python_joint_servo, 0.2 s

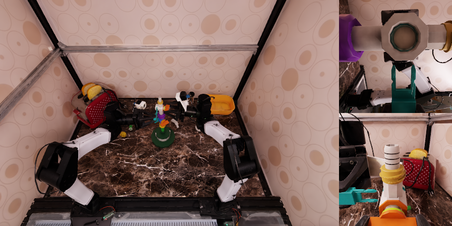R joints 19 98 66 30 -66 -2, 391 -52 289, 19 98 -1, 98 -19 -3, 45. L joints -21 94 58 35 67 -89, 332 18 288, 5 -100 1, 0 1 100, 20. Camera -131 -52 878, 64 -1 -77, -1 -100 1
right.servo_j([0.329, 1.710, 1.144, 0.520, -1.148, -0.027])
right.gripper.move(0.045)
left.servo_j([-0.369, 1.632, 1.019, 0.603, 1.161, -1.558])
left.gripper.move(0.020)

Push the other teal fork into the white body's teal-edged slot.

right.servo_j([0.329, 1.711, 1.144, 0.522, -1.148, -0.027])
right.gripper.move(0.034)
left.servo_j([-0.369, 1.631, 1.019, 0.602, 1.161, -1.558])
left.gripper.move(0.007)
